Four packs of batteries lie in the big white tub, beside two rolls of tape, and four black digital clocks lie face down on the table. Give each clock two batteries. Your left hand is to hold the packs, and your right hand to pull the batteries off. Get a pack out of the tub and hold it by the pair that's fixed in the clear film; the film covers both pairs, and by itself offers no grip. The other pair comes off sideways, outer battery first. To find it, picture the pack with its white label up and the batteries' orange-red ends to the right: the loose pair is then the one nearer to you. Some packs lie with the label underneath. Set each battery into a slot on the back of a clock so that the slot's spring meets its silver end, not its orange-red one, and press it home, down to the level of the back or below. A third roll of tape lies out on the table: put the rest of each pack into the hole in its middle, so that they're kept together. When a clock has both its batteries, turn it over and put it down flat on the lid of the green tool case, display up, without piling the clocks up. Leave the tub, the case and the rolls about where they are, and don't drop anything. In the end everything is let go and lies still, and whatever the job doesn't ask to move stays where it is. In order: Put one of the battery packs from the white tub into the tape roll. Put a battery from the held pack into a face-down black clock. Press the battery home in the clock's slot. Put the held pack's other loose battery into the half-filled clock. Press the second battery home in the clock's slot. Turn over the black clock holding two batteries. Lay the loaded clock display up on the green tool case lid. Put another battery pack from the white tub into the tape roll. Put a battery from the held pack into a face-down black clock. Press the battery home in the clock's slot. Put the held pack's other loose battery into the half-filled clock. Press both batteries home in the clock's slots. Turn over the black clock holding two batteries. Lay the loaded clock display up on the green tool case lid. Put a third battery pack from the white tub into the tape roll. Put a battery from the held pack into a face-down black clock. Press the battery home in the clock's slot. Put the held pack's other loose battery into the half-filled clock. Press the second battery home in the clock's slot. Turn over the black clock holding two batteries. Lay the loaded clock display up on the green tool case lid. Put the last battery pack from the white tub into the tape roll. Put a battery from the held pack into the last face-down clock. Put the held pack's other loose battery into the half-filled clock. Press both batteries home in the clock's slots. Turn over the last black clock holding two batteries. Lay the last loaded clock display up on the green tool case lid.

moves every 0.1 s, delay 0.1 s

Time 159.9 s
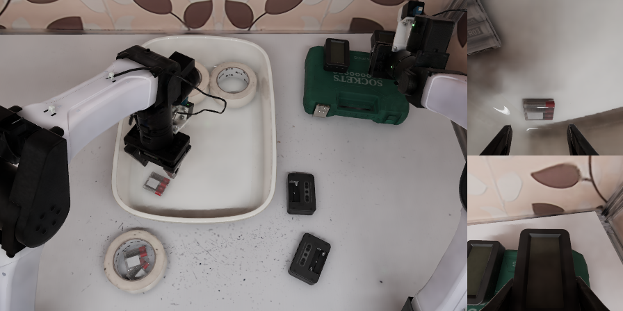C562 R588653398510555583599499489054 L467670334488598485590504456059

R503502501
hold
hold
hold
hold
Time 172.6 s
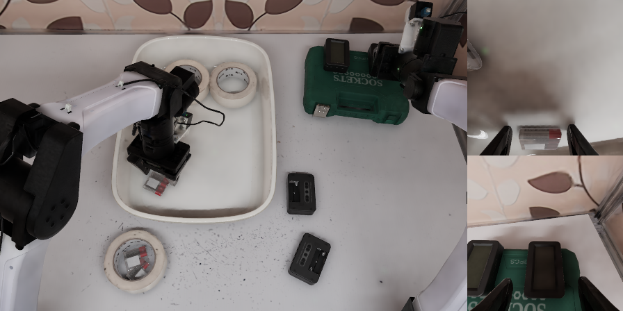C562 R590650396511552585599498488066 L466680334488598483591504458059

L501499497
L501499498
hold
hold
hold
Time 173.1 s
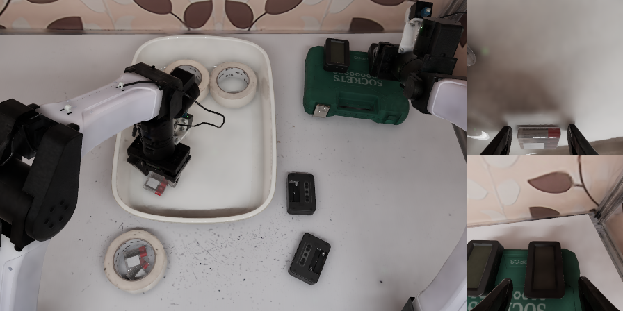C562 R590650396511552585599498488066 L466680334488598483590504457058

hold
hold
hold
L501499501501500500467
L500499501501500500467
L500499501500500500482
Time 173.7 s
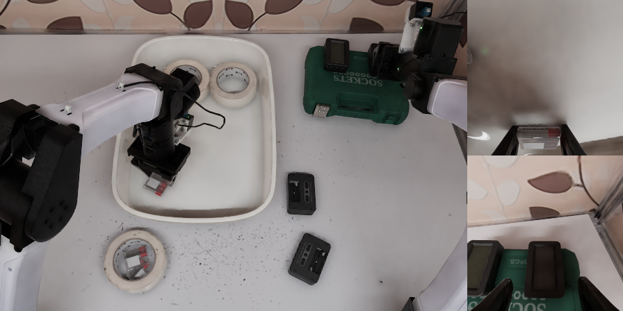C562 R590650396511552585599498488066 L467680333488598483590504456043

L500499501500500499485
L500499501500500499485
L500500501500500500485
R500499499499500501500 L499494500
R500499498 L499488500
R497490498498499499500 L499481499
R493479498498497498500 L499475498498500501490
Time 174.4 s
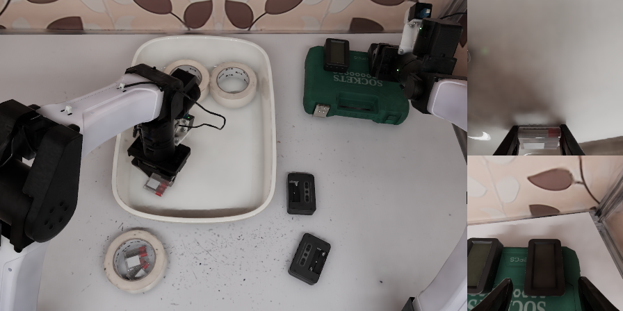C562 R590651395511554584599498488066 L466680333487598483590504456041

R482468488500492492493 L501463499498499501490
R471455479503487487493 L503455500497497501490
R455451465505480480489 L509448498494479496490
R446457455503475476493 L515444496491460492490
R444470449501471470489 L519447494486443488490
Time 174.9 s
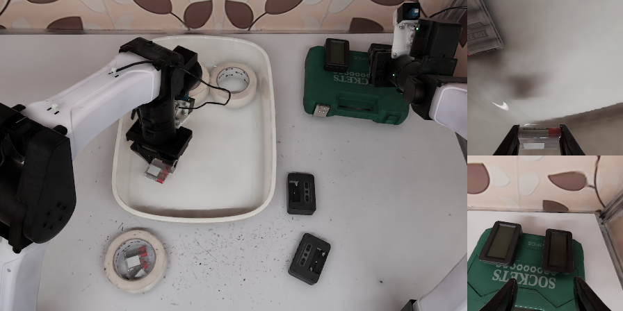C562 R580644386505555583599487502054 L469666335491598482593502463041

R445479447500469467493 L520451494482433485490
R446484445500466463489 L523458489476430484490
R447484445501464462493 L529459487473430483490
R448483445503461460489 L535461480467433484490
R448484444505460460492 L538465474461436483490
